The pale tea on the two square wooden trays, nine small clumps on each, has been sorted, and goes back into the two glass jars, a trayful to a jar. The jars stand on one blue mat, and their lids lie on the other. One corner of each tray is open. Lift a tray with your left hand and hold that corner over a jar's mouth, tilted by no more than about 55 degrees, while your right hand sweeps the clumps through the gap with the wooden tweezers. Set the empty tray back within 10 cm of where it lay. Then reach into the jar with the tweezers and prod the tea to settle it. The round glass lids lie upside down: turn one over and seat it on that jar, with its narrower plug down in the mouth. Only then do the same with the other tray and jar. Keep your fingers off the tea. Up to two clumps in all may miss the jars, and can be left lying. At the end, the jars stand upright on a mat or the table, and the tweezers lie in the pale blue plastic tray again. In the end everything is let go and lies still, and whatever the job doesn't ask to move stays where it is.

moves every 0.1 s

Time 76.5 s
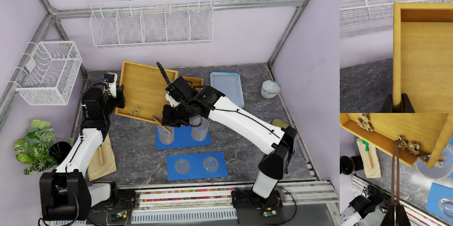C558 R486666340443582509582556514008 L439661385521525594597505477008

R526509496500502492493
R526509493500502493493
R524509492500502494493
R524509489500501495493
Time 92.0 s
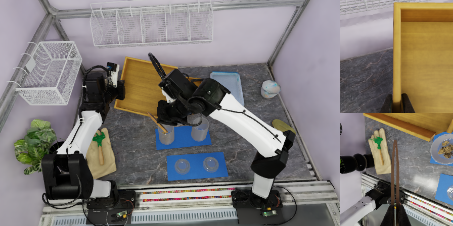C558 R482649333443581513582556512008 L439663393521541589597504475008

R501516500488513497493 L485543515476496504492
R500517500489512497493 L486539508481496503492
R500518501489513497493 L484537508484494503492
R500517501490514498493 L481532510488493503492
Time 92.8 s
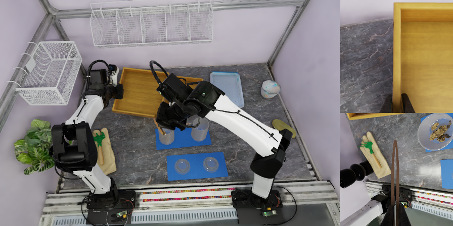C558 R483655332448585510583553481008 L429686403512567573599500483008

R502505504492515502493 L475525520491493502492
R502502504494512502493 L480521512493494502492
R503503505494513502493 L480523509491494502492
R503503506493514502493 L478523511490495501492
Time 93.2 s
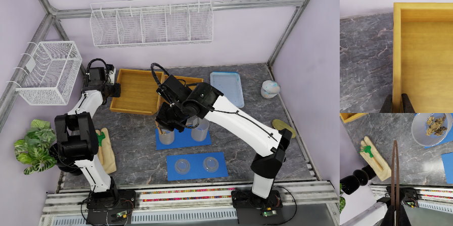C558 R483657333449585510580552470008 L423692408508571570599500488008

R505504506492516502493 L473526518489494501492
R504503506494512501493 L477522511491495501492
R505504507494513501493 L478527506489495501492
R506504508493515502493 L480529506488496501492
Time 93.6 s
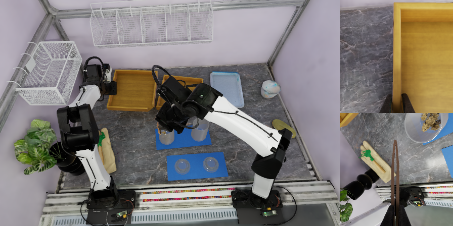C558 R483658333449586510575549456008 L415699415504576564600500494008

R506506508492516502493 L479528511489496501492
R508507510490518502493 L479534508489496502492
R507507512490520502493 L482538503489497502492
R507506511491518502493 L489538500491498501492
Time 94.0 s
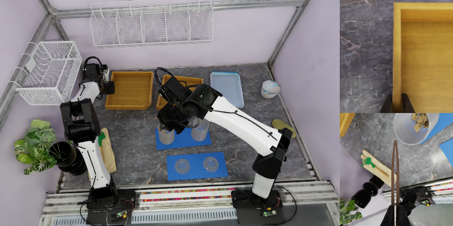C558 R485661334451586510566545440008 L408708420501581559600500498008

R506504508492515502493 L494535498494499501492
R505502506495510502493 L497527497496500501492
R504500505497506501493 L498521498
R504499503499504501493 L499518496
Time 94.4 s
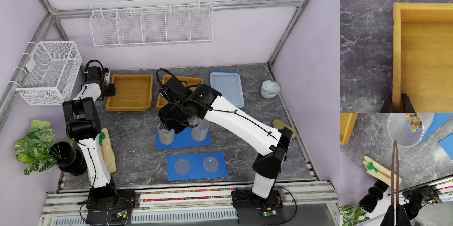C558 R485662335451587510560542432008 L408714421501581558600500499008

R504499503 L499519494497500501492
R504499503 L499518492496500501492
R504499503 L499517492496500501492
R503500503 L499515492496500501526
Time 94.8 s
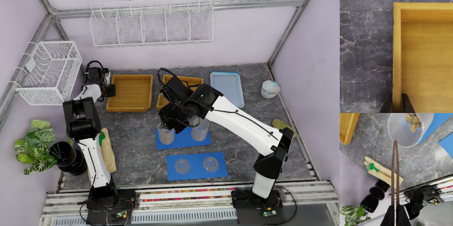C558 R486662336450586511559543431008 L407715421501581559600500499011

R502500502 L499515492495500501526
L499515491495500501519
L500517488493500500500
L500517488493500500500
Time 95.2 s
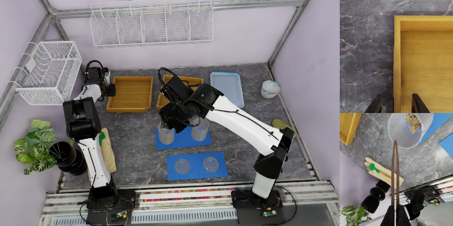C558 R486662336450586511558543431008 L407714422500580560600500499032

L500517489494500500500
L500510488496500500500
L499500489500500500500
L499485491505500500500
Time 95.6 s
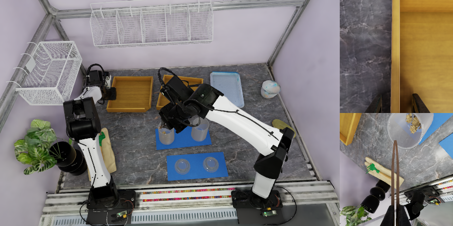C558 R486662336451586511558543431008 L408720418501583556600499499032

L499468497511500501500
L499460498513500501500
L499456502514500501500
L499455507515501501500
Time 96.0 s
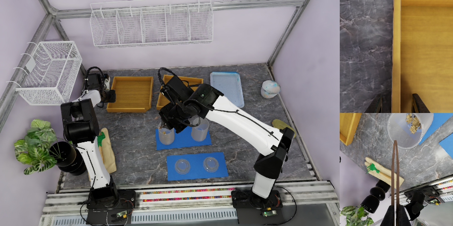C558 R486662336451586511558543431008 L407717414501581559600500500032

L499456509514501501500
L500459509513501500500
L501461507512501500500
L501461506512501500500
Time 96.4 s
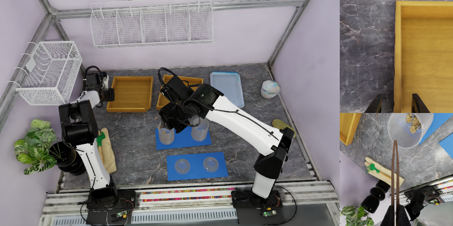C558 R486662336451586511558543431008 L407714414500577563600500500032

L501461506512501500500
L501461506512501500500
L501464507511501500500
L501467507510501500500
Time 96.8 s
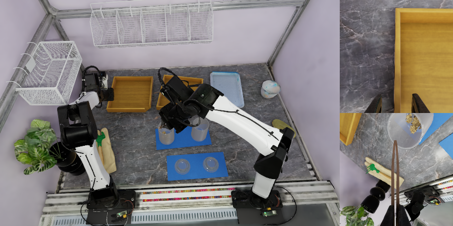C558 R486662336451586511558543431008 L407711414500575566600500499032

L501470507509501500500
L501471506508501500500
L501471506508501500500
L501471506508501500500
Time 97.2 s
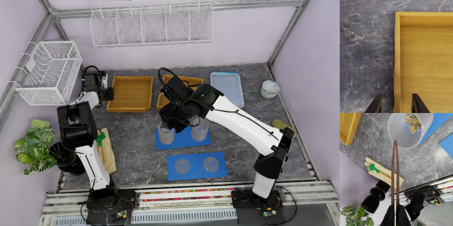C558 R486662336451586511558543431008 L407710414501574567600500499032

L501474506507500500500
L501482504505500500500
L501494502
hold
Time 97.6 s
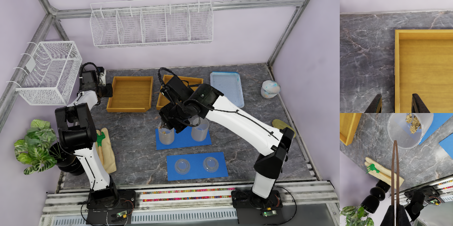C558 R486662336451586511558543431008 L407703416501569572600500499032

L500504500
L500504500
L500504500
L500504500
L500504500
L500504500
L500504500
L500503500
L500503500
R501504503497500500493 L500503500
R501508505494499500493 L500503500
R501518511487499500493 L501503500
R499529514481499500493 L500503500
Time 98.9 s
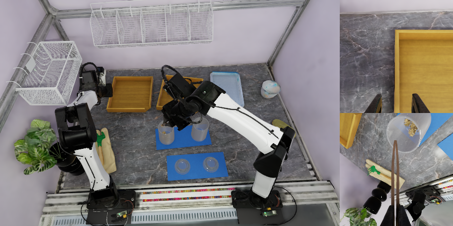C558 R488663339450586509556539427008 L407703416501569572600500499032

R496540516476497500493 L500503500
R495546515474496500493 L500503500
R493541509477495501493 L500502500
R492534505481495502493
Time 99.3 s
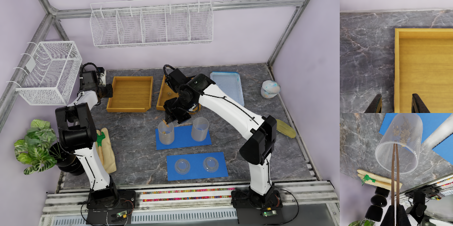C558 R489675347452587491555522419008 L407704416501570572600500499032

R492527501485495503493
R491525500487495503493
R491526501488496502493
R491526501489496502493
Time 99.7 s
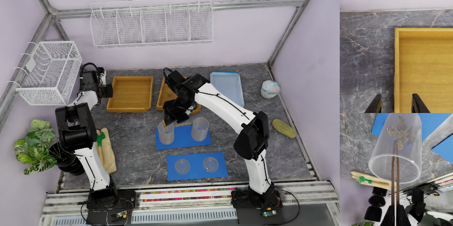C558 R488682348451585481556515418008 L407704416501570571600500499032

R493523502490497501493
R494520502492497501493
R494517501492498502493
R495517500493498501493
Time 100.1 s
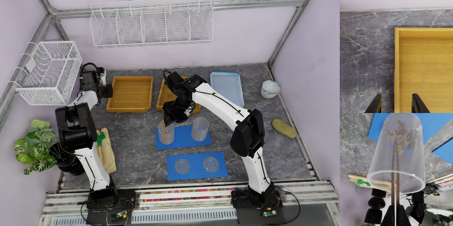C558 R487685349450584477556511418008 L407704416501570571600500499032

R495517500493498501493
R495518500493498501493
R495518500493498501493
R495518501493498501493
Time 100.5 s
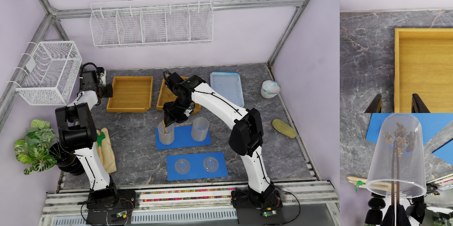C558 R487687350450583475556509418008 L407704416501570571600500499032

R495516501494498501493
R495514500495498501493
R495513498495497500493
R495511498495497501493
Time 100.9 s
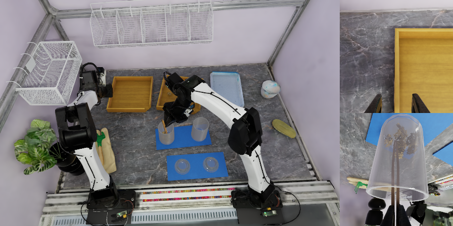C558 R487688350450583474556508418008 L407704416501570571600500499032

R495511498495498501493
R496511497495498500493
R497510497496498500493
R498505498497499500493
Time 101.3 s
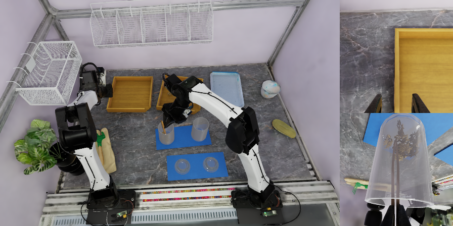C558 R486691350450582471557506418008 L407704416501570571600500499032

R500502498
hold
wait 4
R500495499501500500493
R500491499502500500493
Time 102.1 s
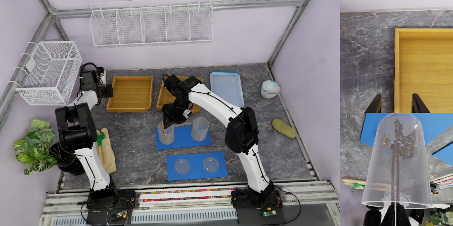C558 R486691350450581470558505418008 L407704416501570571600500499032

R500481497504500500493
R501473496506500500493
R502477497506501499493
R502481497505501499493
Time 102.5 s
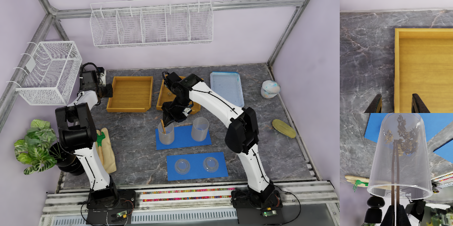C558 R486688350450582471558507418008 L407704416501570571600500499032

R501491498503500499493
R500496500502500500493
R500500501
R500504502501501500493
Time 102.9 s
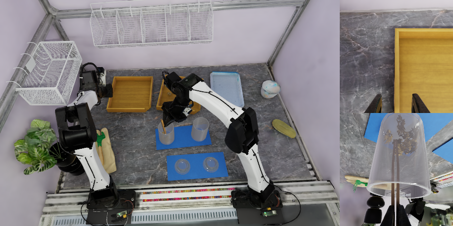C558 R486688350450582471558507419008 L407704416501570571600500499032

R499507503
R500510503499501500493
R499511503
R499511502
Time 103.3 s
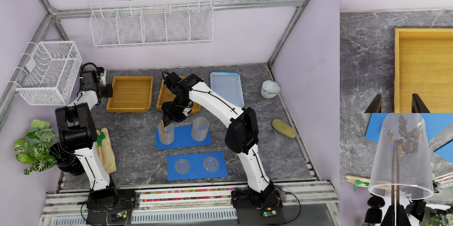C558 R485688351450582472558507419008 L407704416501570571600500499032

R499514501
R499515501498500499493
R500513501
R499510502
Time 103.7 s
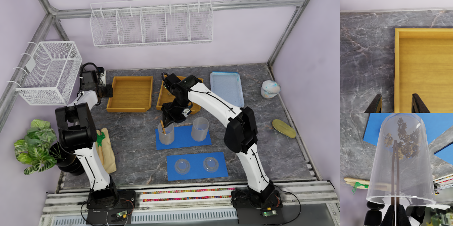C558 R485691351450582470558505419008 L407704416501570571600500499032

R500507502
R500505501
R500504501
R500504501
R500504501
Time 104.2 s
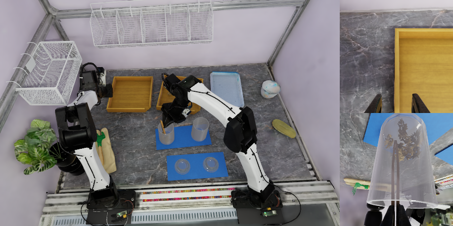C558 R485691351450582470558505419008 L407704416501570571600500499032

R500504501
R500503500
R500503500
R500502500
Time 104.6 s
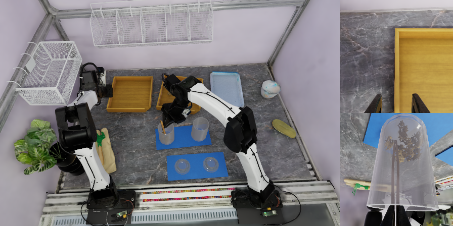C558 R485692351450582470558505418008 L407704416501570571600500499032

hold
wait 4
R500501500
R500502500
R500504500
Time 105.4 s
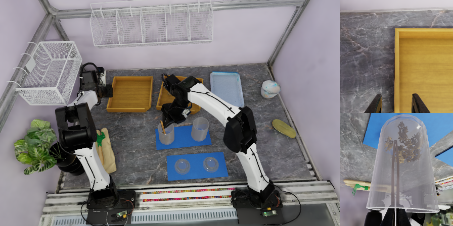C558 R485692351450582470558505418008 L407704416501570571600500499032

R500506500
R500505500
R500503500
R500502500
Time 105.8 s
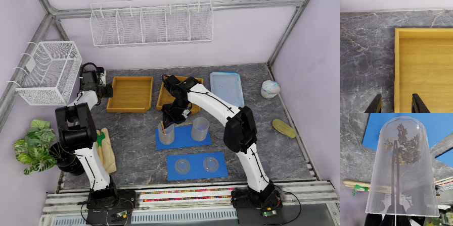C558 R485693351450581470557505418008 L407704416501570571600500499032

R500502500
R500502500
R500502500
R500502500
R501502500
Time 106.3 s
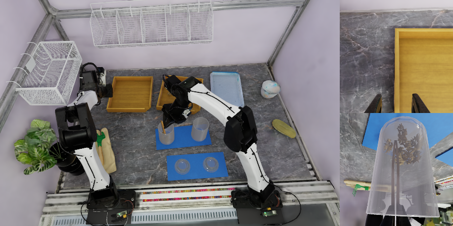C558 R485693351449581469557504418008 L407704416501570571600500499032

R501502500
R501502500
R501502500
R501502500
R501502500
R501498499
R501493498
R500482497503500499493
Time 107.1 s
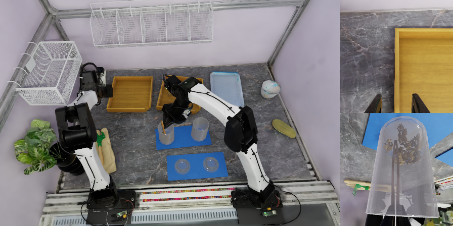C558 R485693351449581469557505418008 L407704416501570571600500499032

R499471496504500499493
R499462493505500500493
R499454490504501501493
R499459485
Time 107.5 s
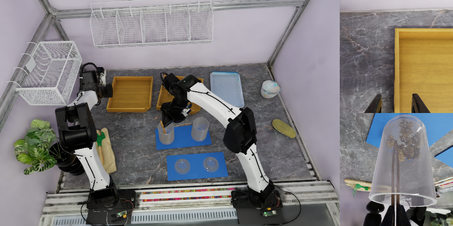C558 R485690351453584473558507419008 L407704416501570571600500499032

R499462481501501503493
R499470482499501504493
R500478486498502504493
R500488492496502504493
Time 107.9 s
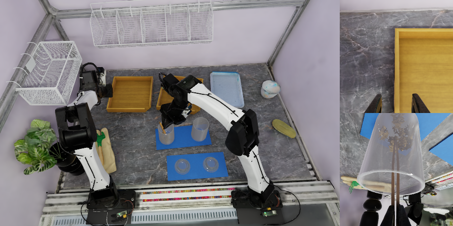C558 R485687347454585473559506419008 L407704416501570571600500499032

R498493496496502505493
R497491498497501506493
R497490498496502506493
R497489498496501506493
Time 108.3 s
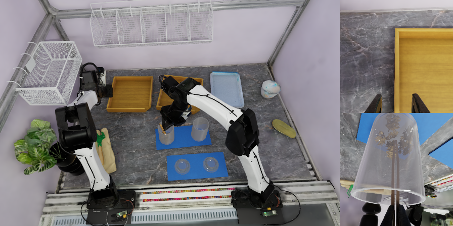C558 R485690347455585472559505419008 L407704416501570571600500499032

R497490498495501506493
R497491498495501505493
R497493498495501505493
R497495498495501505493
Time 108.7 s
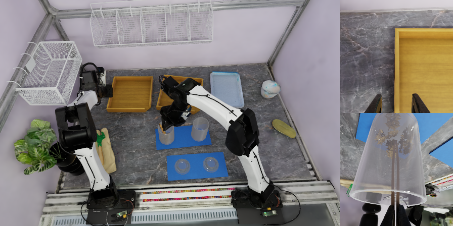C558 R485691347454584472559505419008 L407704416501570571600500499032

R498495498495501504493
R498493499495501504493
R498491499495501504493
R498491499495501504493
R498491498496501504493
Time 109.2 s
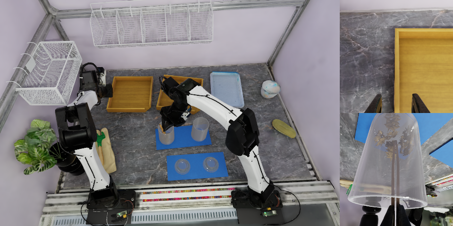C558 R485691347453583471559505419008 L407704416501570571600500499032

R498491498496501504493
R498492498496501503493
R498493499497501503493
R498495499
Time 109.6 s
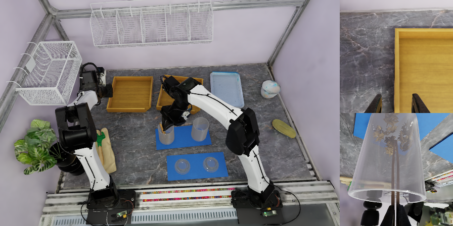C558 R485690346451581469558504419008 L407704416501570571600500499032

R498497499
R498498499
R499498500
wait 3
R500493500503500500493 L503500495500501500500
R502488499505500500493 L506500491500503501500
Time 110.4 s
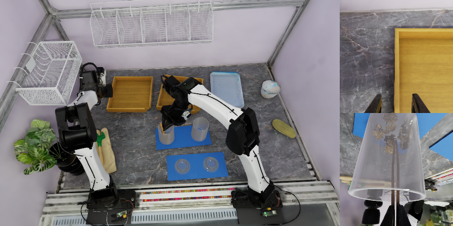C558 R485690346450581468557503418008 L407704416501570571600500499032

R505474497512500500493 L514499479500506501505
R508460496518500500493 L521496468500509501505
R509452493522500500493 L527488462501511501508
R508452491522500500493 L530480464503513501506
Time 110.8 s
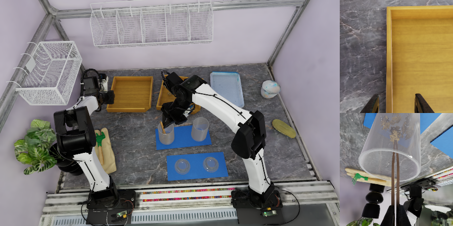C558 R485682346449583476557512419008 L410707407503573568600500496039

R508461492521500498493 L533481464504514500500
R508471493519501496493 L534486462503515500507
R507476493518502496493 L533491460502515500506
R507474493518502497493 L533491460502515500500
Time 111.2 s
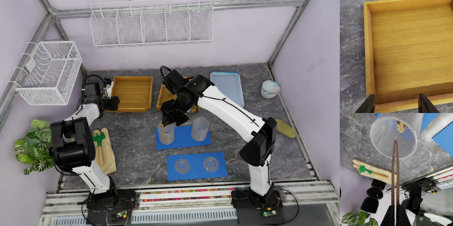C558 R486670341450586490558525423008 L419703395511572568599501483048

R507477495515502498493 L527492470502512500500
R506476497516502498493 L527492469501512500506
R505475498517502498493 L528495465500513499506
R505472496519502499493 L532497457499514499500
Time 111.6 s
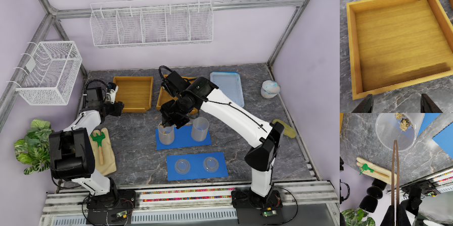C558 R486666338451587498559532426008 L426700386517571568596502474053

R505472497517502500493 L527498464498512499500
R509472503518501500493 L527499464498512499505
R512476509518501498493 L528501461498512499505
R514479512519500497493 L532504453497513499500
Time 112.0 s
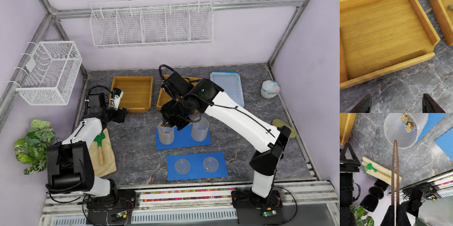C558 R488661337452587507559539429008 L434699377523571566594503465057

R512481510517499497493 L527502462498512499500
R518484515517496496493 L526502463498511499500
R524487521518494494493 L526504460497511499500
R530490527519493493493 L531506453496513499500
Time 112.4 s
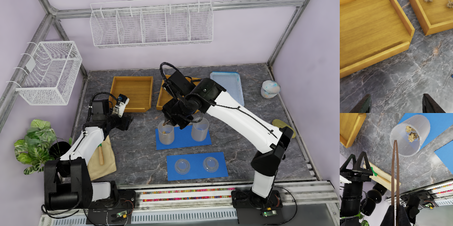C558 R490660340455588513564543436008 L441698367529571564590503456057

R527491524517495494493 L525505461497511499500
R530494526517494492493 L524506462497510499500
R530497527517493491493 L525509459496510500500
R533500531518492489493 L528510453495511500500
